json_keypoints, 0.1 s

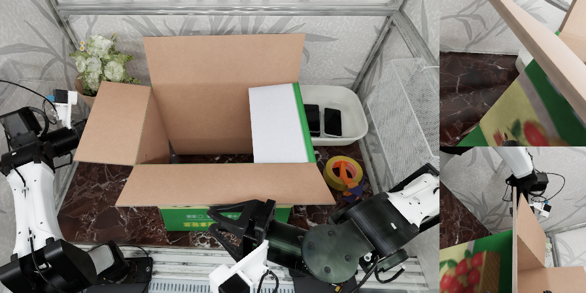R -4 -5 454, 40 89 -20, 44 0 90, 37. L 312 282 340, 67 -70 -23, -53 -68 51, 0. Camera -143 -19 878, 56 1 -83, -3 -100 -3
{"right": {"points": [-52.2, -112.3, 477.8, -16.2, -5.1, 428.7, 8.6, -5.0, 479.6]}, "left": {"points": [231.9, 367.0, 368.0, 307.1, 275.7, 345.0, 317.7, 289.2, 334.8]}}

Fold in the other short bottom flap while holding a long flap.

{"right": {"points": [-52.2, -112.3, 477.7, -16.3, -5.1, 428.3, 8.7, -5.0, 479.7]}, "left": {"points": [231.1, 365.4, 372.2, 306.3, 273.7, 351.3, 317.3, 287.3, 341.2]}}
